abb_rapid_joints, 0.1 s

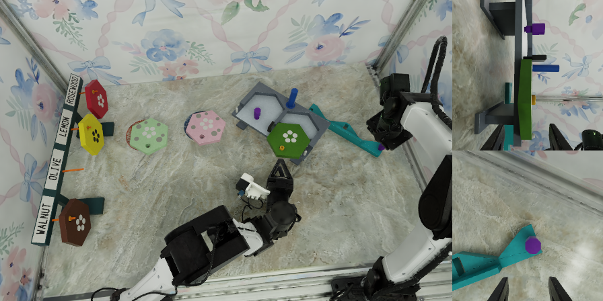R joints -10 107 83 -51 18 52, 389 -433 103, 17 -35 -92, -91 -41 -1, 38. L joints -65 135 65 68 -53 -91, 335 -115 91, 97 -23 -5, 4 -3 100, 42. Camera 3 52 853, 47 -2 -88, -9 -100 -2
T_ROB_R: MoveAbsJ [-10.3,107.3,83.1,-50.7,18.0,52.2], vmax, fine, tool0;
T_ROB_R: g_MoveTo 37.6;
T_ROB_L: MoveAbsJ [-65.0,134.9,64.9,67.7,-53.1,-90.7], vmax, fine, tool0;
T_ROB_L: g_MoveTo 42.1;

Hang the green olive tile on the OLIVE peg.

T_ROB_R: MoveAbsJ [-11.0,109.2,81.6,-47.7,19.6,51.6], vmax, fine, tool0;
T_ROB_R: g_MoveTo 38.1;
T_ROB_L: g_MoveTo 41.7;
